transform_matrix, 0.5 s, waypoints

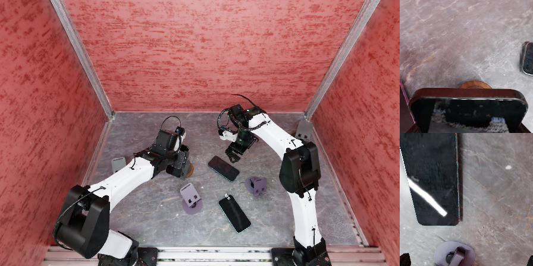R 392 -118 112, 2 1 -100, 77 -64 1, 95. L 364 144 148, 62 -24 -75, -39 -92 -3, 72. Camera -120 54 881, 63 0 -78, 0 -100 0
right matrix: 0.637 0.771 0.019 0.392 0.771 -0.637 0.014 -0.118 0.023 0.005 -1.000 0.112; gripper: 0.095
left matrix: 0.679 -0.394 0.620 0.364 -0.314 -0.919 -0.240 0.144 0.664 -0.032 -0.747 0.148; gripper: 0.072

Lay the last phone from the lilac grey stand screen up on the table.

right matrix: 0.638 0.770 0.018 0.392 0.770 -0.638 0.014 -0.118 0.023 0.005 -1.000 0.112
left matrix: 0.846 -0.407 0.345 0.318 -0.383 -0.913 -0.137 0.197 0.371 -0.017 -0.929 0.125; gripper: 0.045
